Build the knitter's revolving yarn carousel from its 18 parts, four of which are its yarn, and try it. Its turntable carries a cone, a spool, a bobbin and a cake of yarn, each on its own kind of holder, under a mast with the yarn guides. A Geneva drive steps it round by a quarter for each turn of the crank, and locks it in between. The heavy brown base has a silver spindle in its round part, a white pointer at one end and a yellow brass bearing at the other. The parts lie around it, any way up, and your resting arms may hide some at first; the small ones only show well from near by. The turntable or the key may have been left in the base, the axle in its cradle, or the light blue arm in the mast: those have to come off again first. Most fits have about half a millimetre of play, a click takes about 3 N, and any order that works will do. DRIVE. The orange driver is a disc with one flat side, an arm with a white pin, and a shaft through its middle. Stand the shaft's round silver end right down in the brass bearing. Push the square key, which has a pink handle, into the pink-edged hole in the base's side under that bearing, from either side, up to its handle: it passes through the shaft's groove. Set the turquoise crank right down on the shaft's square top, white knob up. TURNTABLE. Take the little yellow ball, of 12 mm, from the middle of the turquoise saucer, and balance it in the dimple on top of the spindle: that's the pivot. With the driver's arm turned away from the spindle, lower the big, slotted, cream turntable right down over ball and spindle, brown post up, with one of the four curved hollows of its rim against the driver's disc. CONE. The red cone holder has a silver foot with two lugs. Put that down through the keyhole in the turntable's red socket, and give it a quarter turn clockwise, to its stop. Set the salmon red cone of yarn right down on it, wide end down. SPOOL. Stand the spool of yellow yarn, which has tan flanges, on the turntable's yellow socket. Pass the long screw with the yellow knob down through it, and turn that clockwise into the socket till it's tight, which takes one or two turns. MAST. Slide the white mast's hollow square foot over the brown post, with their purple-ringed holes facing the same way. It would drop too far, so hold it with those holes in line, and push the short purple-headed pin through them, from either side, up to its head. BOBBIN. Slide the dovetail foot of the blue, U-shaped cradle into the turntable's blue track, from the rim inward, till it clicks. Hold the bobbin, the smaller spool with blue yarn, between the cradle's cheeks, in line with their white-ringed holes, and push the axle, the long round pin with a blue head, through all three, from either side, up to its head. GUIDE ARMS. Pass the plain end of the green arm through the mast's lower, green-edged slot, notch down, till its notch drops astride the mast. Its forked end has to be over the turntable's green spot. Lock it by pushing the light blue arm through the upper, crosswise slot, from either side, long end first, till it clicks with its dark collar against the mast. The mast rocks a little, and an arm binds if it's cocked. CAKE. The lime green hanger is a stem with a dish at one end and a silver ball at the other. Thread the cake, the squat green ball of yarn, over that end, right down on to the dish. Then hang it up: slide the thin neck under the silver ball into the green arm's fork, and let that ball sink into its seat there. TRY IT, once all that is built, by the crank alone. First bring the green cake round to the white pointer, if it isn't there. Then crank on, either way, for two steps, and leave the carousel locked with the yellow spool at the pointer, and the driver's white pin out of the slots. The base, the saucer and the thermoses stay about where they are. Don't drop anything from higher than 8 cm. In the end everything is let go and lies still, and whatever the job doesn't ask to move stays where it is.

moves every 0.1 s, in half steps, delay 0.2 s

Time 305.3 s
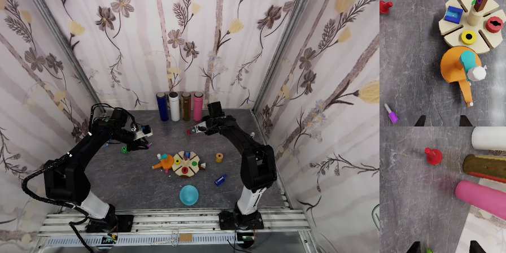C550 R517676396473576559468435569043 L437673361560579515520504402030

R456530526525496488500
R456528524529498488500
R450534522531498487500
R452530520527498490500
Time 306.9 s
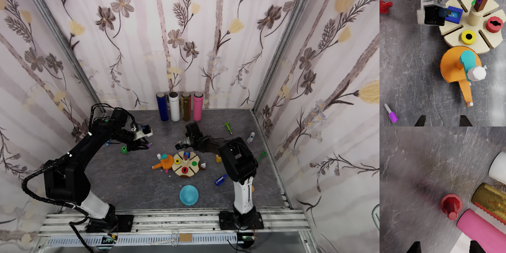C550 R499702397483567572452431553043 L437673361560579515520504402030

R493486513510500501500
R493484511510500501500
R493486511510500501500
R493486511510500501500
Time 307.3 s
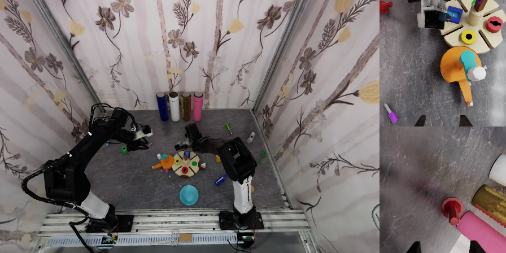C550 R498703398483567572451430553043 L437673361560579515520504402030

R493488509508500501500
R496492506
R498496502
hold
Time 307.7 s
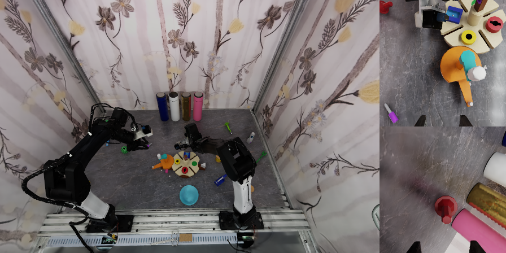C550 R497702399483564575451428550043 L437673361560579515520504402030

hold
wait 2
R515490513508506497500 L499496508497490508506
R530478529517512491500 L497492514493480517507
R551464542525520486500 L503468530496468524500
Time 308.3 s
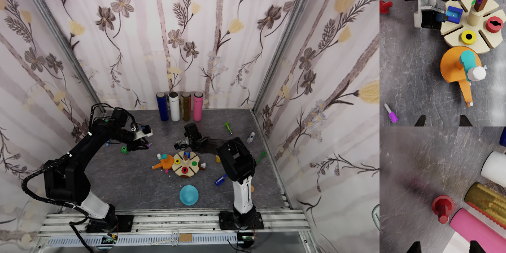C550 R497701399483563576451428549043 L437673361560579515521503402031

R566454550529526484500 L512444545502462526500
R564458546527524486500 L510446543504464522500
R571456544525526484500 L511444541506462521500
R573456540525528484500 L509446539506458519500
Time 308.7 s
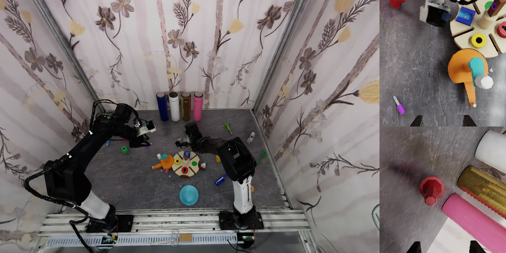C550 R502697404492555583451426545043 L440667364551584522530506405036

R565458536523526486500 L509446539509460515500
R570456532523528486500 L517438542515460509500
R572454528523528486500 L518436546518458505500
R570454526523528486500 L520436550520460504500
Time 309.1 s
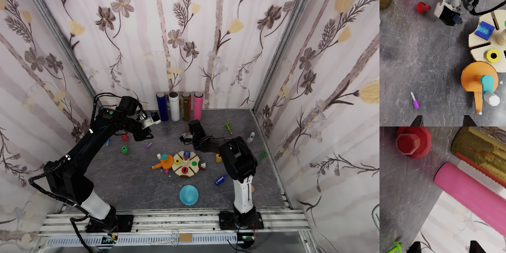C550 R510692409506546589450424542043 L445658368541585533544514411036

R574454522523530486500 L531448563524462498500
R577454518523532486500 L540464576527462494500
R575456514521532488500 L545474582529464492500
R577458510519532488500 L551490587529466488500
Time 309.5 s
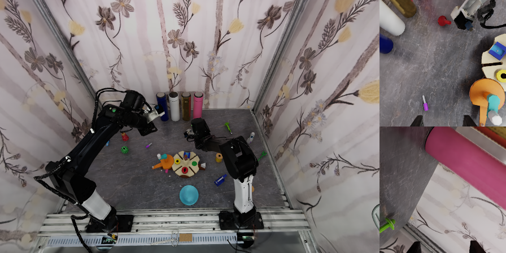C550 R519686413520535591450423540043 L450650372534583545556521420036

R578456506519532488500 L551500589529470486500
R576456504519532488500 L549508586529472484500
R576458500519534488500 L549530582525472486500
R577458496517536489500 L552542577523472484500
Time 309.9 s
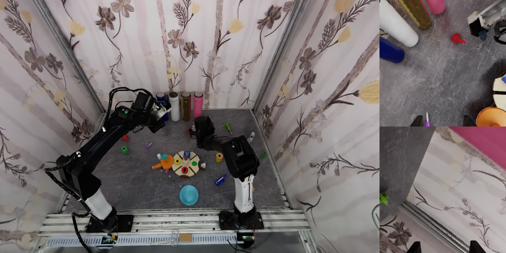C550 R529681415534526590451423541043 L459652380530577555566525429036

R575462492515534489500 L550538572525474484500
R573466492511532491500 L550538568526472480500
R571470494509528493500 L553534567528470478500
R565474493504524494500 L551532560528472478500
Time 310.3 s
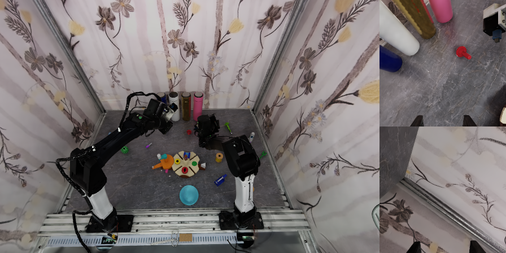C550 R538676415549517586453423542043 L468663387528573562573525436036

R546480504498510500500 L550538552528470476500
R527482512492498505500 L548540546528470474500
R515482517487488509500 L545538542528470472500
R500472520487482515500 L543542534526472472500
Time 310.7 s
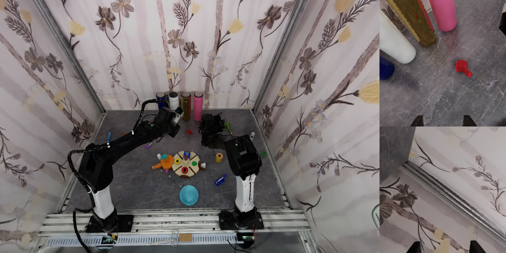C550 R546676414557516581454424547043 L476675391527567569580524446036

R493462517490480521500 L538544527524472472500
R487452515490478525500 L537546519522474474500
R489452511494482522500 L527530518520476478500
R490454505494482524500 L524532520520478478500
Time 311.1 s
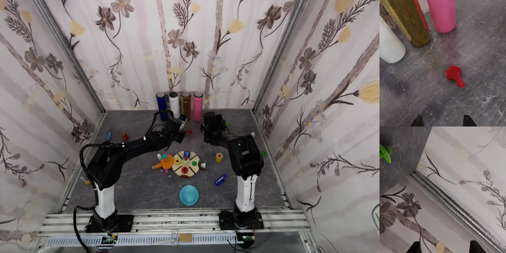C550 R546678416551526582454428552043 L483688392525562575587519455036

R490460499492482523500 L522536524520478478500
R490460497490484523500 L520546524518478477500
R492454499494486522500 L516542519515482483500
R489450493492484527500 L509522515511488489500
